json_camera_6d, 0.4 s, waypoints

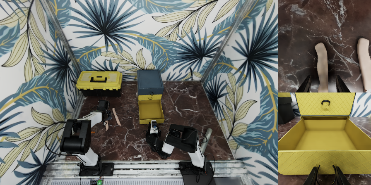R 94 232 917, -5 -64 77, 100 -4 4, 31. L -262 187 968, -14 22 97, 96 -20 18, 41. Camera 902, 1 -62 -78
{"right": {"position": [0.094, 0.232, 0.917], "rotation": [-0.006, -0.767, -0.641, 0.999, -0.038, 0.036], "gripper": 0.031}, "left": {"position": [-0.262, 0.187, 0.968], "rotation": [-0.234, -0.955, 0.180, 0.962, -0.201, 0.185], "gripper": 0.041}}

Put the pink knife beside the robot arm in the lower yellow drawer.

{"right": {"position": [0.094, 0.232, 0.917], "rotation": [-0.006, -0.767, -0.641, 0.999, -0.038, 0.036], "gripper": 0.024}, "left": {"position": [-0.261, 0.201, 0.976], "rotation": [-0.233, -0.955, 0.181, 0.962, -0.200, 0.184], "gripper": 0.033}}
